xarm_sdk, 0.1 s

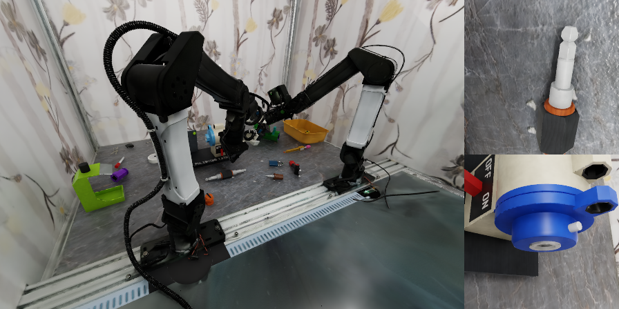R 363 -69 130, 53 69 -50, 70 -2 71, 66. L 210 81 94, 31 -4 -95, -95 -7 -31, 29. Camera -328 326 430, 80 -37 -48, -42 -91 0
right.set_servo_cartesian([363.1, -68.5, 129.9, 125.1, -29.7, 123.2])
right.set_gripper_position(592)
left.set_servo_cartesian([210.4, 81.3, 93.8, -162.1, -3.4, -87.2])
left.set_gripper_position(258)

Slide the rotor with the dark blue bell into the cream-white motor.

right.set_servo_cartesian([359.4, -60.6, 133.6, 125.1, -30.3, 125.2])
right.set_gripper_position(588)
left.set_servo_cartesian([200.8, 78.7, 92.0, -164.7, -0.2, -90.0])
left.set_gripper_position(252)
